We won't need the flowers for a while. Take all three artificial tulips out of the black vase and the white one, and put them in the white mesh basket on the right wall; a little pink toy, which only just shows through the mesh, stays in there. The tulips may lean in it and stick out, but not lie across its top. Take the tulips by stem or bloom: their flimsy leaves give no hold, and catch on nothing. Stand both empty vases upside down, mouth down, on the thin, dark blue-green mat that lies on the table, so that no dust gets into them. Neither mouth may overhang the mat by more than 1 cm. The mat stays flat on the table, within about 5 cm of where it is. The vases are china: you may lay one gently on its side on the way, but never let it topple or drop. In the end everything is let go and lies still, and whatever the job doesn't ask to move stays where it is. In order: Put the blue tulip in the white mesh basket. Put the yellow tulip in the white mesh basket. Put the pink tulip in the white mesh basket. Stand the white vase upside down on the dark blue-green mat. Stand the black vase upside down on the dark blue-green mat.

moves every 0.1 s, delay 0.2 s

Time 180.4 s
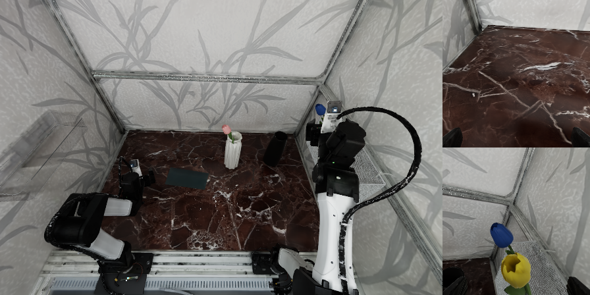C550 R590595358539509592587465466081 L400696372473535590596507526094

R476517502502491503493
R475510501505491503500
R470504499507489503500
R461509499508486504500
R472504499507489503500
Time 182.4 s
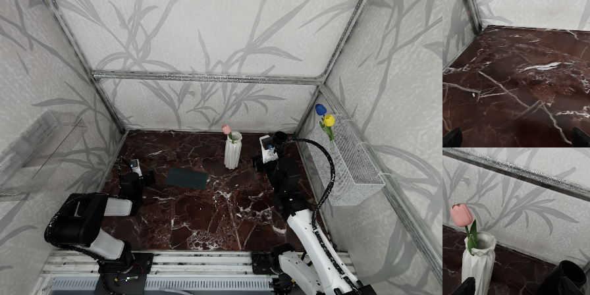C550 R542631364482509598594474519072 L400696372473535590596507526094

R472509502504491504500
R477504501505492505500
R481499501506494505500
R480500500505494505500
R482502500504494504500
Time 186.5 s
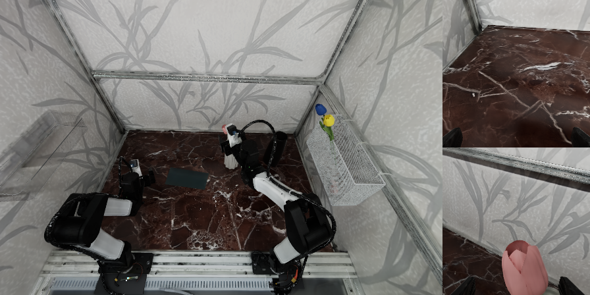C550 R510643393460504592590480540072 L400696372473535590596507526094

R499493509
R500494507
R501493506501502500495
R501492505502502500495
R501492505502502500490
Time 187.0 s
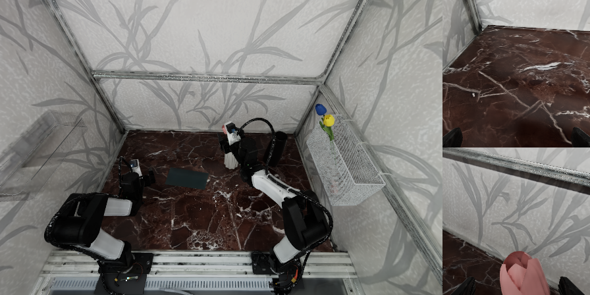C550 R509643395460503592590480540070 L400696372473535590596507526094

R501492505502502500490
R502493505501502500490
R502495503501501500490
R502499502500501500490
R501503501499500499490
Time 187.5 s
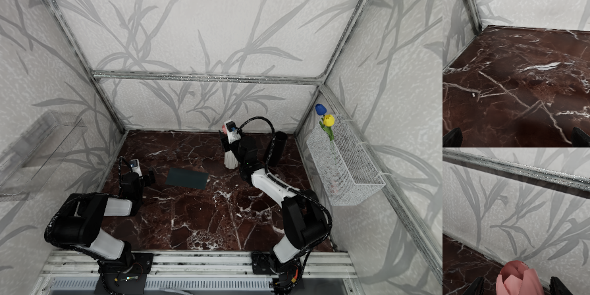C550 R509640396461501592590480538052 L400696372473535590596507526094

R501503501499500499490
R501502501499500499490
R501502500499500499490
R501502500499500499490
R500502500500500499490
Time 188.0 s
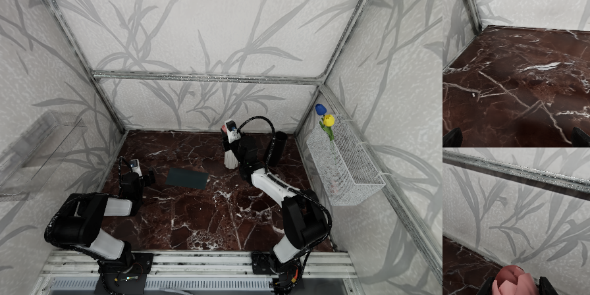C550 R509640396462501592590480538034 L400696372473535590596507526094

R500502500500500499490
R500502500499500500490
R500502500499500500490
R500502500499500500495
R500502500500500500495
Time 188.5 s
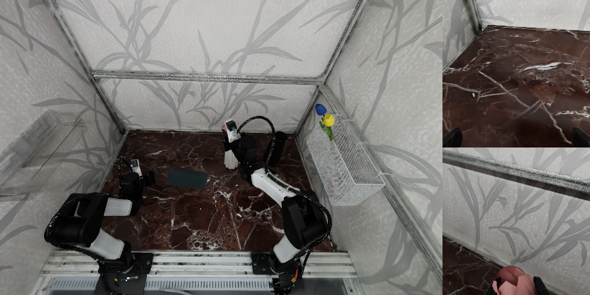C550 R509640396462501592590480538027 L400696372473535590596507526094

R500502500500500500495
R500502500500500500505
hold
hold
hold
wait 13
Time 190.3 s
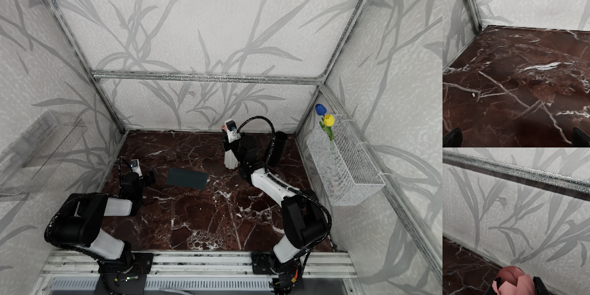C550 R509640396462501592590479538027 L400696372473535590596507526094

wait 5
R501488497
R502474495500500502500
R504451492502500503500
R506428488503500505500
R506429488505500506500
R507415484508500508500
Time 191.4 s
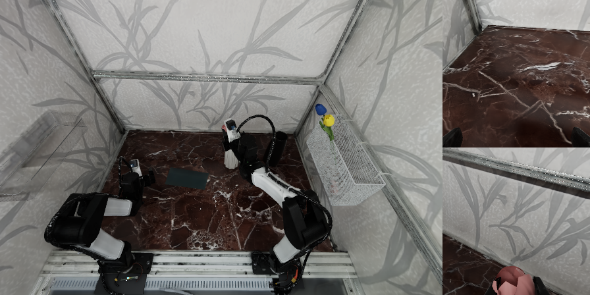C550 R509638396462505592590480538027 L400696372473535590596507526094

R508414482508500509500
R508408480507499509500
R507424481506499508500
R508421477506499508500
R509421475505499507500
